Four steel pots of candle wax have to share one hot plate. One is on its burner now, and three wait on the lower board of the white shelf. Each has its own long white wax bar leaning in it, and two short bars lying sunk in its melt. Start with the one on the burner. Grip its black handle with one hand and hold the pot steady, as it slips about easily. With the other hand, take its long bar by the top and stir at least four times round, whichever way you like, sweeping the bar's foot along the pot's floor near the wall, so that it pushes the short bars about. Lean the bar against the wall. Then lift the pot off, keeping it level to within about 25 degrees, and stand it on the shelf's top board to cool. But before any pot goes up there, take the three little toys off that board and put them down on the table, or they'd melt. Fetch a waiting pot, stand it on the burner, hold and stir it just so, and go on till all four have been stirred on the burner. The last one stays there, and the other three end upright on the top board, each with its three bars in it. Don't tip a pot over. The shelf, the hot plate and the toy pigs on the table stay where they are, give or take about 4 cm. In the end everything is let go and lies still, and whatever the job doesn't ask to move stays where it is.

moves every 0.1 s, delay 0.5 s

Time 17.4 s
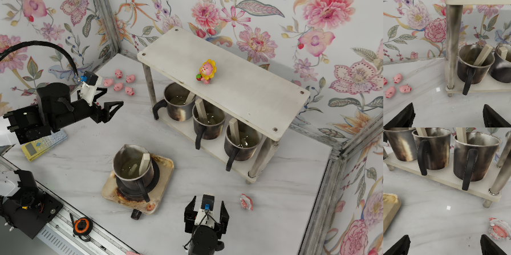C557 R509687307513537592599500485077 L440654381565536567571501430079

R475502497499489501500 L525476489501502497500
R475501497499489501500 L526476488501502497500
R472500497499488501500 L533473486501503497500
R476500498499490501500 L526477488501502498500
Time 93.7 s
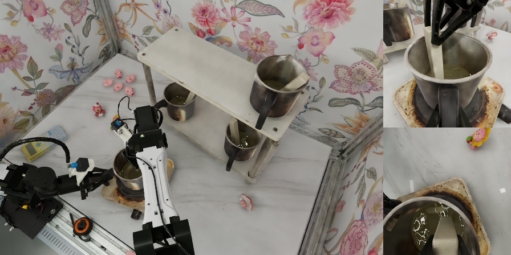C557 R456681342456584531567508574023 L434689330589531533534502406018

R499497491499510500490
R494497495500506500490
R492497495500504500490
R490497494
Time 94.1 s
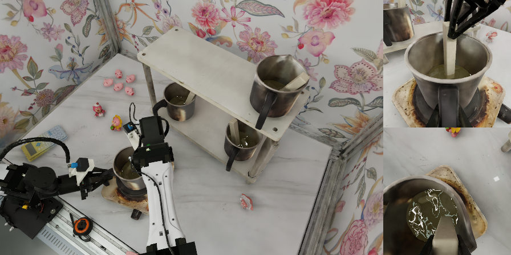C557 R461681337463585538579507560023 L435689330589531533534502406018

R489497494
R489497494
R489497494
R491497495
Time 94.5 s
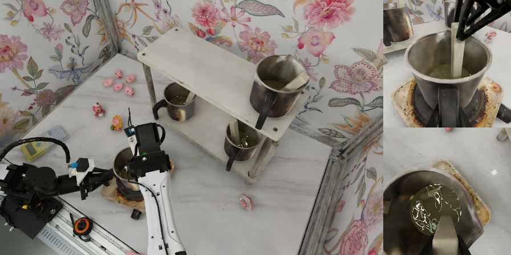C557 R461681335467586540583507555023 L435689330589531532534501406018

R493497496
R495497496
R496497497
R496497497
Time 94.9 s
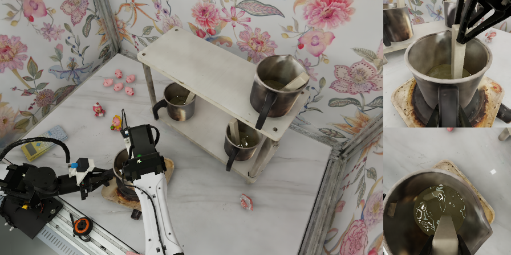C557 R458681334468586540584506554023 L435689330589531532534501406018

R497497497
R498497498
R499497498
R499497499
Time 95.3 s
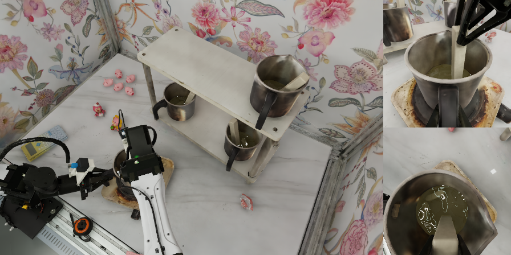C557 R457681333468586540584506553023 L435689330589531532534501406018

R499497499
R499497500
R500497501
R500497502
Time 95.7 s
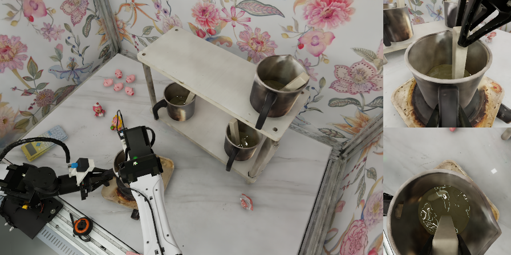C557 R457681333468586540585507553023 L435689330589531532534502406018

R500497502
R500498502
R500498502
R500498502
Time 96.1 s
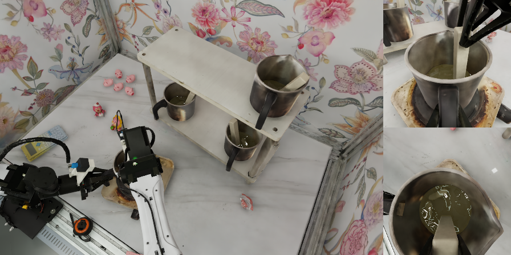C557 R456681332467586539584508553023 L435689330589531533534502406018

R492498495503501501490
R483499488504501503490
R474500495504502502490
R471500509503504501490
R478501528502504501490
R484503539500503501490
R499504545501496500490
R509504545502489500490
R525503532502482500490
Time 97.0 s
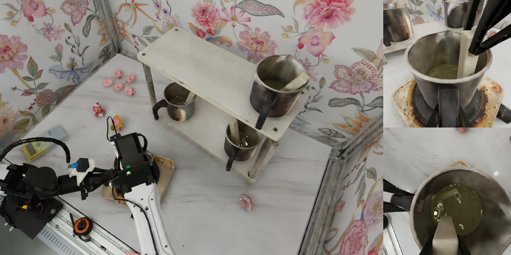C557 R450680329466584542584507554023 L435689330589531532534502406018

R532505519502478500490
R531504501503474500490 L501502497
R528506487502472499490 L501502497
R520507474502472498490 L500501497
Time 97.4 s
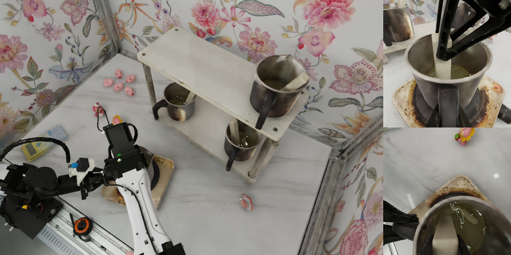C557 R447680340464584541583508556023 L435689330589531533535502406018

R519508465502474496490 L500501498
R507508461503475495490 L500502498
R495507461503475496490 L500502498
R479506472502476497490 L500502498
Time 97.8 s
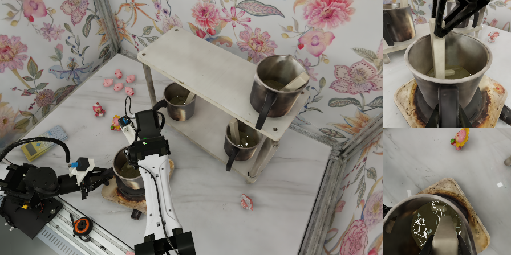C557 R457679343453581534569510572023 L435689331589531534536502407018

R468506480500477499490 L499501499
R462506494499483500490
R465505509498490501490
R474507524497496501490
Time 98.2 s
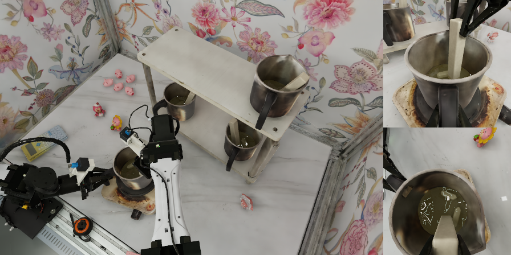C557 R460679334448581526551505586023 L435689330589531534535502406018

R481509532496499500490
R497509534496500500490
R511510532495500500490
R526511521494500500490
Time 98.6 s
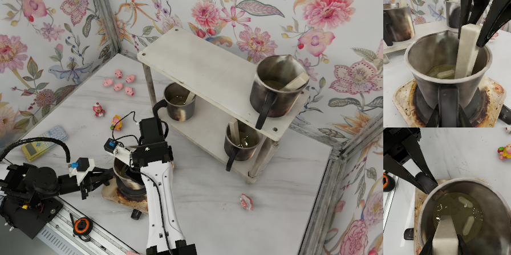C557 R450678331445581519534501594023 L435689330589531534535502406018

R537511515495500500490
R538511499496499500490
R534511484496498500490
R522511470496505500490
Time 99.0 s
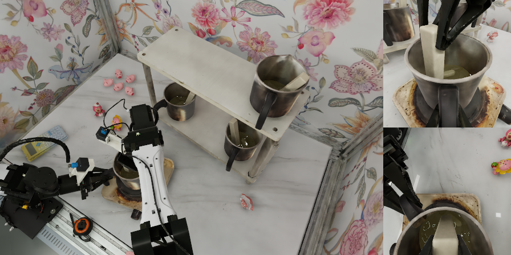C557 R446678341444581518532501595023 L434689330589531534535502406018

R516507460497512500490
R502500461498520499490
R490500467497525499490
R478506481494528499490 L499502505
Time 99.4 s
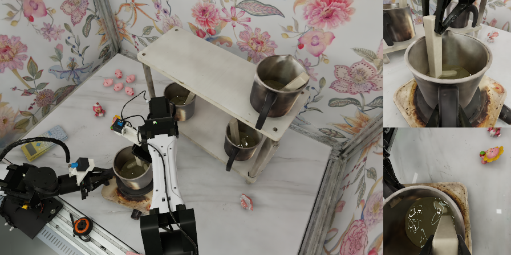C557 R458679345444581518535503594023 L434689330589531534535502406018

R471510493493530499490 L499501505
R472509513495532499490 L499501505
R476507525496534499490 L499501505
R486505536497535500490 L499501505
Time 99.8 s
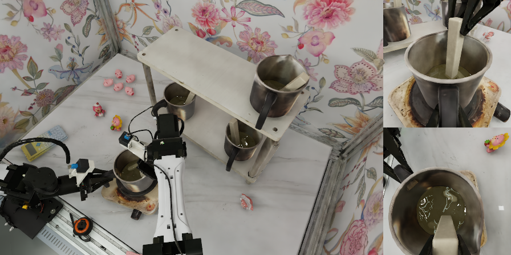C557 R460678331446580525546503589023 L435689328590532530531501405018

R492506544497535500490 L499500505
R507506542498526501490 L499500503
R522505536500517500490
R520504525499510498490
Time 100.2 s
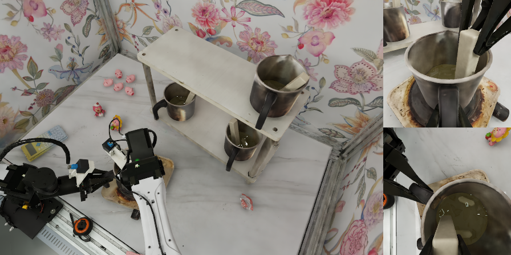C557 R448679328454582533565506576023 L435689328590532530532501405018

R513503521497506495490
R499506517491503491490 L501499498
R494511513485501486490
R493516510480501483490
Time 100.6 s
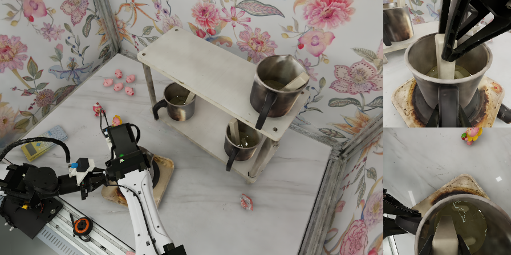C557 R447680336462584540581509558023 L435689330589531533534502406018

R496520505477501481490
R502522498479501482490
R505522494482502484490 L501499498
R507520491487502488490 L502499496
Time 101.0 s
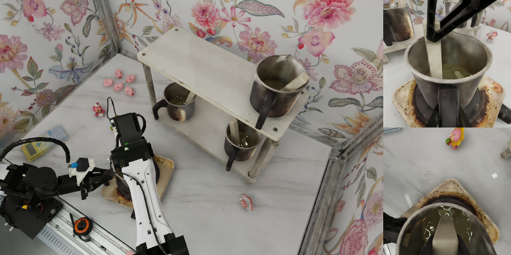C557 R448677344467586540584507554023 L435689330589531533535502406018

R507518492490502491490 L502499496
R508516493493502493490 L502500496
R506515496495501495490 L501499498
R504515499496501496516 L501499498
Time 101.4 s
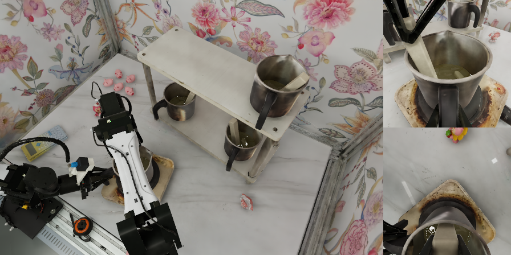C557 R445678348478594526584504554023 L434689331588531535536502407018

R504514499496501496516 L501499498
R504514500496501496514
R503512500496501497500
R501506500
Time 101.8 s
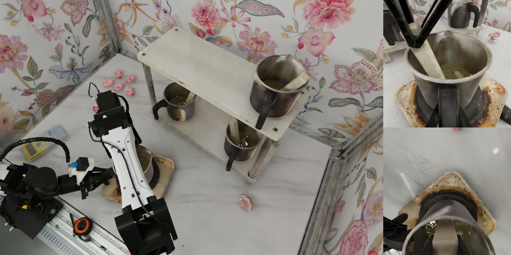C557 R446678346482596521584504554023 L434689331589531534536502407018

hold
R501490499504500502500
R502484496507500504500
R506468491513500508500
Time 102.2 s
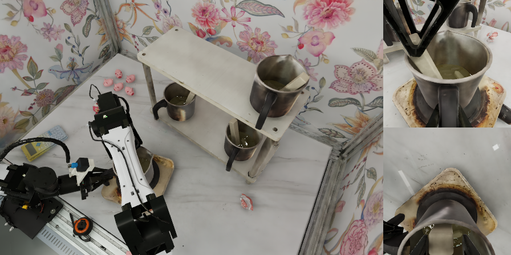C557 R447682345485597517585503553037 L434689330589531534535502406018

R508449489520500512500
R507442493522500513500
R503446498521500512500
R500467504514500509500
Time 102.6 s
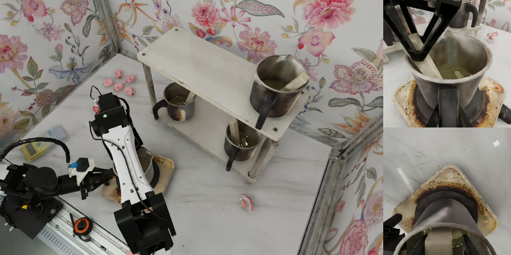C557 R447683345486598516585503553037 L434689330589531534535502406018

R498488505507499506500
R498497504503499504500
R499497503503499504500
R499496503503499503500
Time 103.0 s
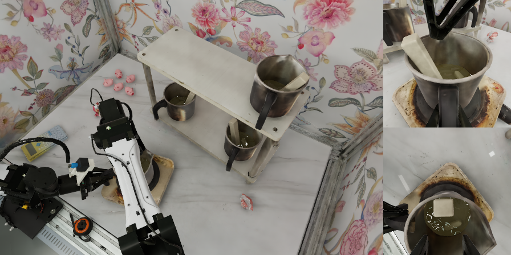C557 R450670339479592532585501553037 L434689330589531534535502406018

R499496502503499503500
R499494502503499503500
R499493501503499502500
R499492500
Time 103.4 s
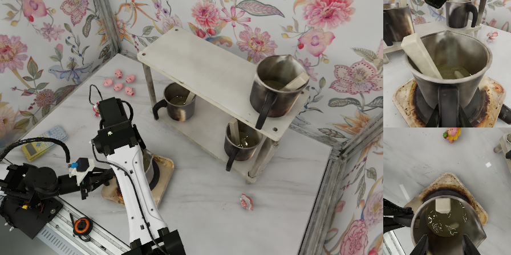C557 R450668340477591535585501553037 L434689330589531534535502406018

R500494499
R500497499
hold
R500502499
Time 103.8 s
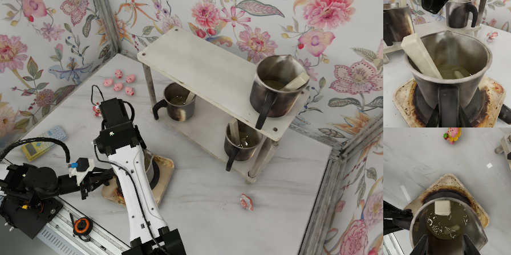C557 R449669341475590536585503553037 L434689330589531534535502406018

R500502499
R500502500
R500502500
R500502499
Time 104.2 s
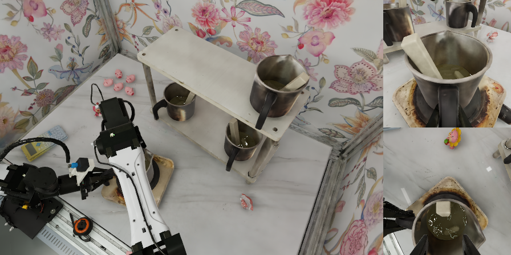C557 R449667341474589538585502553037 L434689330589531534535502406018

R500502499
R501502500
R501502500
R501502500
R507501495501502500500
R514500490502505501500
R525495483506508502505
R533485482512511503505
R535479483515513504500
R535478485517514504500 L500495500500500499490
R535482487516515504500 L500491500499500498490
R536486486515515504500 L500488500499500497490
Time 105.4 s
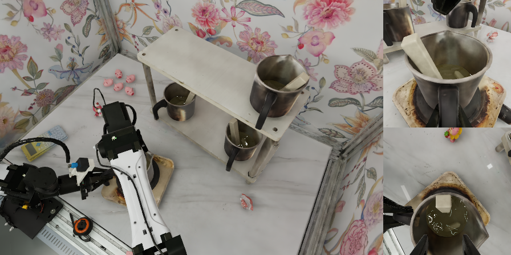C557 R452670336475590536585503552039 L434689330589531534535502406018

R525488495512511503500 L500489500
R525486494512511503508 L501477501499500495490
R527487492513512503508 L502464502499499493490
R536489485513514504505 L503452503498499491490
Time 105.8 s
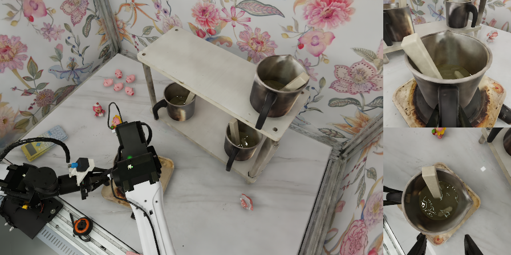C557 R464666327477584549591500542041 L434689330589531534535502406018

R527487490511511503500 L504455504498498489490
R525485493512511503500 L506447509499496489490
R526489493511511503500 L506443513499495489490
R532494487511513503500 L506436516499495490490
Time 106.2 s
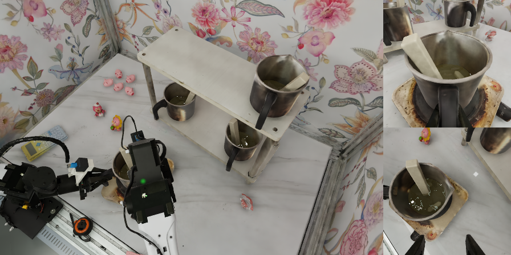C557 R472665322481579559594499533048 L434689329589533531533502406018

R527491491510511502500 L505442513499495489490
R524490496511510502506 L505442513500496491490
R526494501511511502506 L505444514501496493490
R533499501512513502500 L505441519501495495490
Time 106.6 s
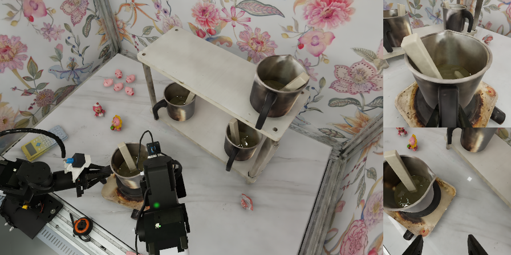C557 R481663316486572568597499522049 L435681330589533532533501406018

R524496502511510501500 L505446515501495493490
R521494507512508501500 L504444514501496492490
R521495512512508500500 L504444514502496493490
R526500514512511500500 L504440519502495494490
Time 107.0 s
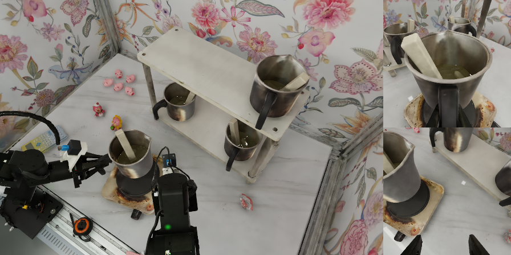C557 R491662311494566575599498510054 L436668334588532535537499407018

R520497513511508500500 L503445516502495493490
R518494516511508499500 L503442515502496492490
R520494519512509499500 L503442515502496493490
R522498521512511499500 L504438518503495494490
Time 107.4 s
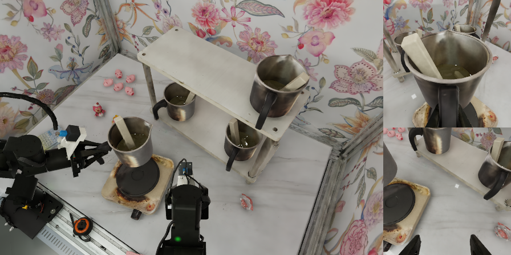C557 R499665310502561579600498498054 L438658338586534538541499409018

R519498517510509499500 L502445515503496493490
R520497518510510499500 L501444514503496493490
R522495519511511498500 L501444515503496494490
R525499521512512498500 L503439518503495494490
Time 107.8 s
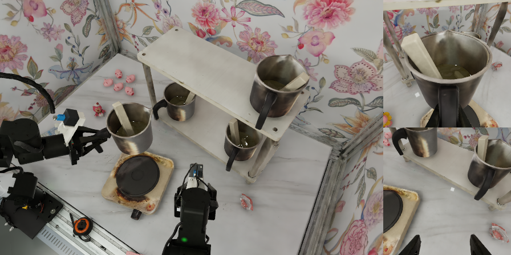C557 R504668313508557582600498491054 L439647343584535541544499410018

R521498517510510499500 L501446515503496493490
R521496517511511499500 L499445514503496493490
R522493519512511498500 L499445515503496494490
R524497520512512498500 L501441517503495495490
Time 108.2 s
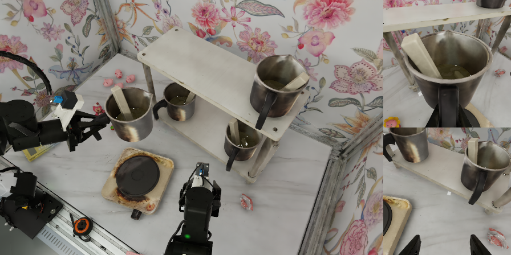C557 R509671317515553584599498484054 L441635347582537544548500412018

R521497516510511498500 L500448515504496493490
R521494516511511498500 L498452512504496493490
R521492516512510498500 L497457511504496494490
R521494515511510498500 L498458511504496495490
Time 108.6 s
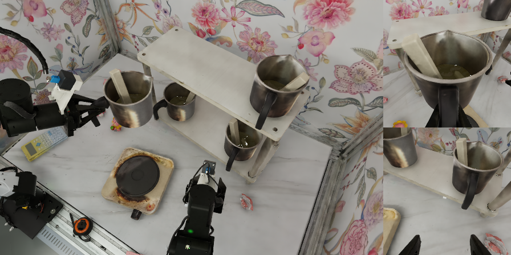C557 R514675321522549584597498476054 L443624351580538547551501414018

R519495513510509499500 L498460511504496494490
R516492511510508499500 L496463510504497494490
R514490509509507499500 L495468508504497494490
R513492508508507499500 L496470507504497493490
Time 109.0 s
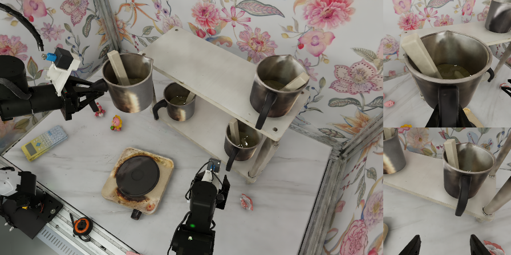C557 R518678325529545584595497469054 L444614355578538550553501415018

R513494507507507499500 L497471506504498493490
R513496507507507499500 L497470507504498493490
R513497507506507499500 L498469507504497492490
R513497507507507499500 L497468507504497491490
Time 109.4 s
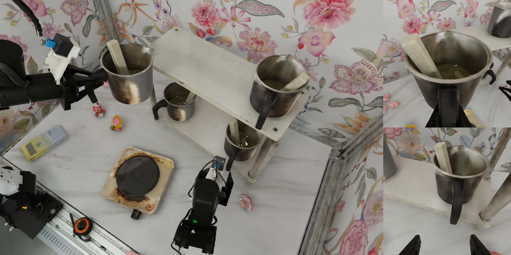C557 R522680328534542584593498464054 L445608358576539551555502417018

R511495506506506500500 L497471506504497491490
R509493504506505500500 L496473505504498491490
R507492502506504500500 L496475505504498491490
R507492502505504500500 L497475504504498491490
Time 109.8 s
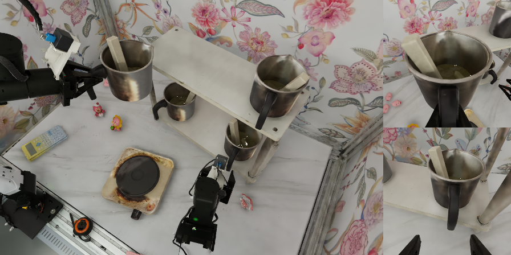C557 R524681330537540584592498460054 L445606358575541551555503417018

R506494501504503500500 L497475504505498491490
R506494501504503500500 L497474504505498491490
R505495501503503500500 L498475504505498491490
R503497501502502500500 L498476504504498491490
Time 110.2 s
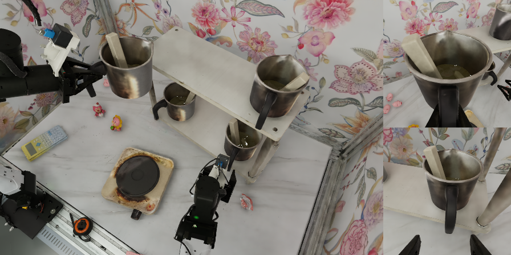C557 R525681331539538584591498458054 L445605359575541552556503417018

L498479503504498492490
L498484503503498494490
L498490501502499496490
L497494500
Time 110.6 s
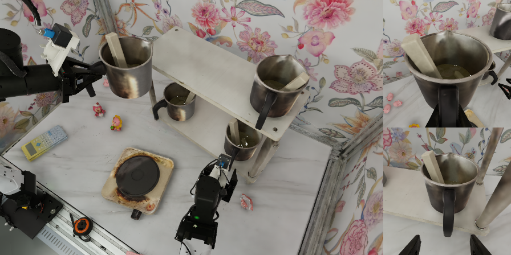C557 R526679331541536584590499456054 L445604359576540552556503417018

L497497499
hold
L500502500
L501503500
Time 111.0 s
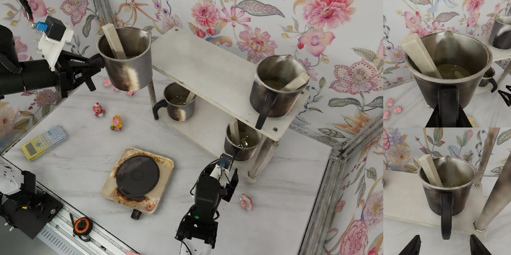C557 R527679331542535584589500455054 L445600360577534554557502418018

L502504500
L502504500
L502503500
L502503500
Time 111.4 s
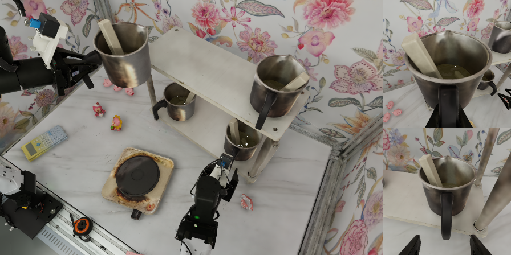C557 R527679331542535584589500455054 L444598360577532555557501418018

L502503500
L502503500
R502502504 L505504504
R504503507501500500500 L508505508
R507505513 L517506519
R509501517503500499500 L527508528
R508494515505500498500 L526506523
R507488518506500498500 L528504523500503499490
R508484520508500497500 L528499522501504498490
R510486522507500497500 L529494526502504496490
